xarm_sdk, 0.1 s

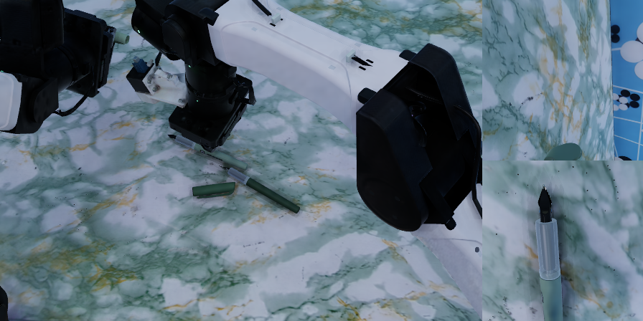R 304 85 38, 2 2 -100, 93 -38 1, 22. L 421 245 91, 83 -18 -52, 50 -17 85, 17. Camera -109 9 707, 49 5 -87, 10 -100 0
right.set_servo_cartesian([304.1, 85.2, 38.4, 179.3, -1.5, 67.7])
right.set_gripper_position(194)
left.set_servo_cartesian([421.0, 245.3, 90.6, 121.6, -2.8, 76.1])
left.set_gripper_position(147)

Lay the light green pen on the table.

right.set_servo_cartesian([301.7, 89.2, 35.5, 179.7, 0.3, 70.1])
right.set_gripper_position(198)
left.set_servo_cartesian([421.2, 245.6, 90.6, 121.6, -2.7, 76.1])
left.set_gripper_position(0)
